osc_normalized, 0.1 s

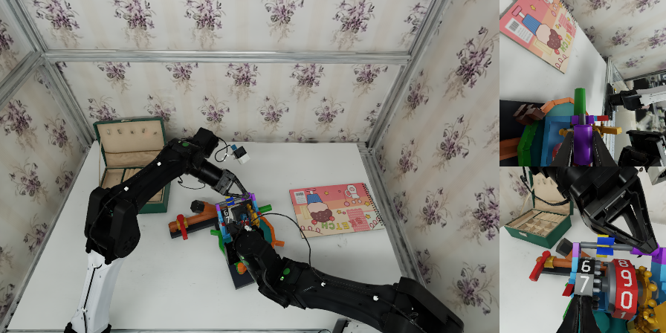R 268 -25 165, 81 46 -37, 47 -88 -8, 0. L 370 -58 174, -27 -84 -46, -61 -22 76, 16. Camera -113 -62 867, 65 -1 -76, 0 -100 2

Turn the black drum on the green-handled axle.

[0.000, 0.000, 0.000, 0.000, 0.000, 0.000, 1.00, 0.000, 0.000, 0.000, 0.000, 0.000, 0.000, 1.00]
